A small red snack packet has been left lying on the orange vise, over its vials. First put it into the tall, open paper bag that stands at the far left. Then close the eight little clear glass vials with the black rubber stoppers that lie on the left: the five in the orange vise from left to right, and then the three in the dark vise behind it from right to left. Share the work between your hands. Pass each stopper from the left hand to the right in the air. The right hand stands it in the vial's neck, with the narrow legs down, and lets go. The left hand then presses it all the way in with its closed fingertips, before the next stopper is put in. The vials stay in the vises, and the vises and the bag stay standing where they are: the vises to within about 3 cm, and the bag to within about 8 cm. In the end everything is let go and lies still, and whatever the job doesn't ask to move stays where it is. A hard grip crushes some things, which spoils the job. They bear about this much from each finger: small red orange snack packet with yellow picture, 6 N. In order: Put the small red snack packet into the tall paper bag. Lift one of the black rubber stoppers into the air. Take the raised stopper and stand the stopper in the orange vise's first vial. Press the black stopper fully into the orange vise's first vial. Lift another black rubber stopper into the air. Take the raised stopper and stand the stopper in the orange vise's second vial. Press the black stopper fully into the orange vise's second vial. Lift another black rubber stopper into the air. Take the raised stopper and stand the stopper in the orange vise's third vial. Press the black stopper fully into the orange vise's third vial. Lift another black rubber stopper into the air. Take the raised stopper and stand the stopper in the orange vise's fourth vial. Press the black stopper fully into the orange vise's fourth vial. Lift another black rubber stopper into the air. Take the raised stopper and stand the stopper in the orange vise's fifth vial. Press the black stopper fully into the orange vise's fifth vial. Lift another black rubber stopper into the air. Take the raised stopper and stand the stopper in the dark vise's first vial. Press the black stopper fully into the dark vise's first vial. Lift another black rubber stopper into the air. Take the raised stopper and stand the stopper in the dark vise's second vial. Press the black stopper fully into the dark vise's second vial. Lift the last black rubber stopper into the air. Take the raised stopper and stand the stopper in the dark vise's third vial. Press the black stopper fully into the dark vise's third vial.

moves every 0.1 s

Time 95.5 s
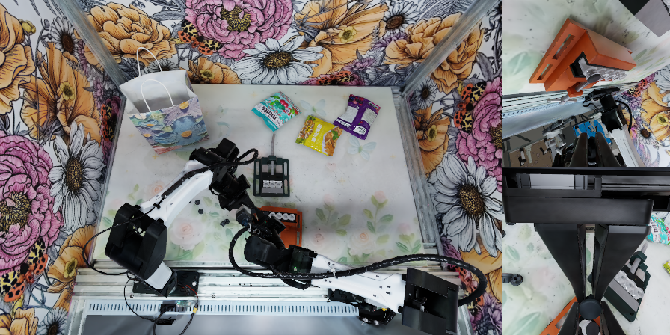C571 R494701287468554578573463557019 L496702288563568462574463556009

L500500500500500501512
L499500500500500501511
L499500500500500501509
L499500500500500501508
L499500499500500501506
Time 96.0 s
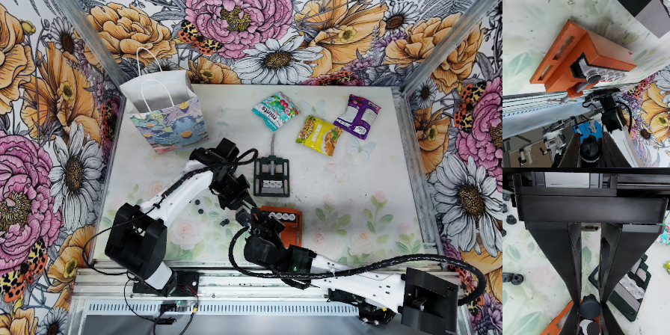C571 R494701287468554577573463557018 L495702288562568462574463556019

hold
hold
hold
R501496498 L494497507
R502493495 L488495515
R507496496495500499500 L484494520506505502500
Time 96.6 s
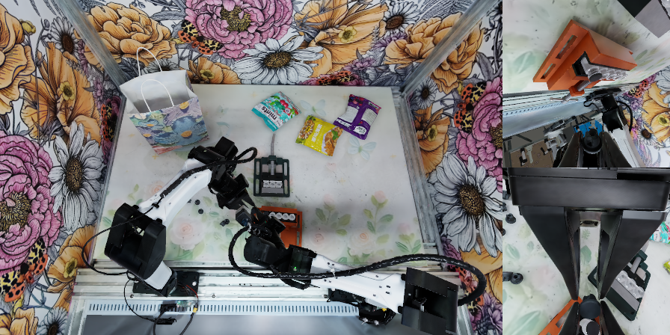C571 R494701287468555577573462557018 L494701290562569462575463555019

R513498498490499497500 L481497524511509506500
R516500499485498496500 L478503515514513510500
R517502499482497496500 L475506507515515512500
R517506496480495495500 L473508496516516513500
R517510492479494494500 L475506490517516513500
